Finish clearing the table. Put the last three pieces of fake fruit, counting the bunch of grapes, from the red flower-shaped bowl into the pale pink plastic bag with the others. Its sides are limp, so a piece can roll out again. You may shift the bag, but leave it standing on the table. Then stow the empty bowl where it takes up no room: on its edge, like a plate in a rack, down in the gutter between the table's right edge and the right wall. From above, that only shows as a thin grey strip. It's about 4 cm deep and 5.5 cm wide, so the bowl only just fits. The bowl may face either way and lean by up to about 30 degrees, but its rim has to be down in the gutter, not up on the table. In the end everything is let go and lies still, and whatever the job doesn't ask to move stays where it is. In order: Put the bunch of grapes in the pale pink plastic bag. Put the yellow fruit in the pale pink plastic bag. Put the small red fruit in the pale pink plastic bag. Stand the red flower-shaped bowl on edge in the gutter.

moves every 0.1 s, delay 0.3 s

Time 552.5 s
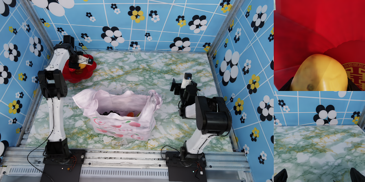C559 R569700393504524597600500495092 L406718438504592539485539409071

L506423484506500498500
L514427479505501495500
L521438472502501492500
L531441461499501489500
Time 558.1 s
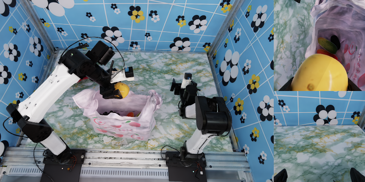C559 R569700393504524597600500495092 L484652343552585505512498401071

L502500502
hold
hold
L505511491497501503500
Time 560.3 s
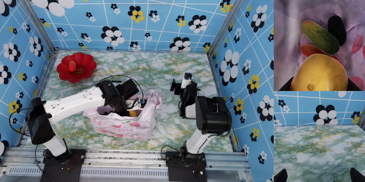C559 R569700393504524597600500495092 L491692333525597506511503401071

L497521500501500506500
L497521499500501506500
L497520499500501506500
L497520499500501506500
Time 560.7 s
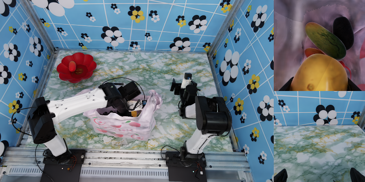C559 R569700393504524597600500495092 L492695334523597509511507401071

L496520498500501507500
L495517497500501506500
L494514496499501506500
L494512496499501505500
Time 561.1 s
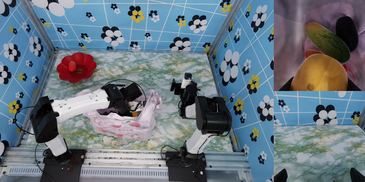C559 R569700393504524597600500495092 L493698335522597510511508401071

L494511496499501505500
L494511496499501505500
L494511496499501505500
L494510496499501504500
L495507497499500503500
L497503498
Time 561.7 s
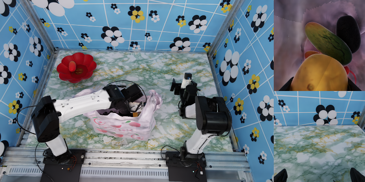C559 R569700393504524597600500495092 L493700335520597510510508401071

hold
hold
hold
hold
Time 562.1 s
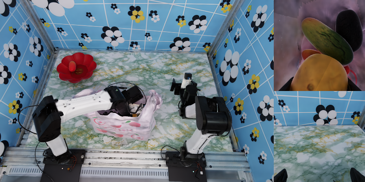C559 R569700393504524597600500495092 L492701334518598510510508401071

L499500500499500501514
L499500500499500501511
L500500500500500500506
L501498501
L501497501
L501497501
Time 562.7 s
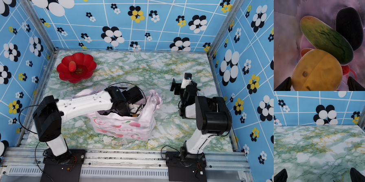C559 R569700393504524597600500495092 L491702334516598509510508401082

L501497501
L501497501
L501497501
L501497501
L501497501
L501497501
L501497501
L501498501
L501498501
L501498501
L501498500
hold
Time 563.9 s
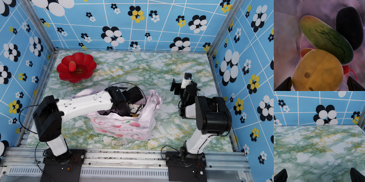C559 R569700393504524597600500495092 L491702334516598509510508401082

hold
hold
L495477498501497496500
L490455496502494492500
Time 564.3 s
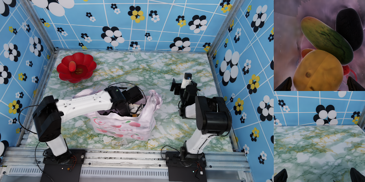C559 R569700393504524597600500495092 L492702334517598510510508401082

L492442495497490488500
L496441495490488486500
L502450496483487487500
L501461495477486489500
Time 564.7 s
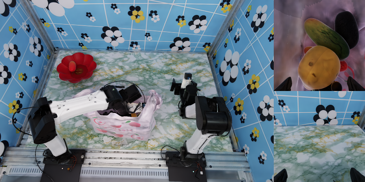C559 R569700393504524597600500495092 L490691333524596513513510401082

L501463493475486489500
L502462493473486489500
L502461496473486490500
L502460498472486490500
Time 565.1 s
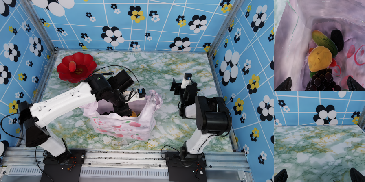C559 R569700393504524597600500495092 L492673335539592507527496404082

L497462502475488487500
L492464505477490484500
L483474511485494485500
L479479516493498486500
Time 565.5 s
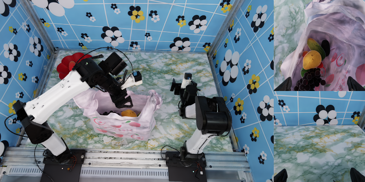C559 R569700393504524597600500495092 L492656338553585498538474411082

L477481518500501486500
L474487519506503490500
L473494520508504494500
L472502524509505497500
